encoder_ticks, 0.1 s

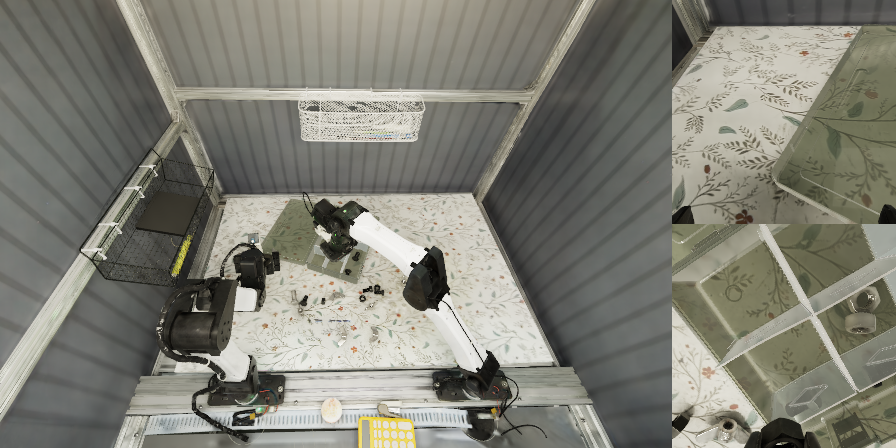R joints 46 141 140 -79 3 7, 366 58 109, 16 9 -98, 62 -79 2, 21. L joints -2 93 25 43 -13 0, 399 327 81, 89 19 -42, 16 -98 -9, 94. Camera -129 71 877, 63 -1 -77, -2 -100 0
2567,3655,3646,1154,2083,2129,21,2023,3106,2332,2540,1902,2045,94

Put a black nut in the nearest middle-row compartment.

2552,3683,3681,1194,2055,2001,0,2023,3106,2332,2540,1902,2045,94
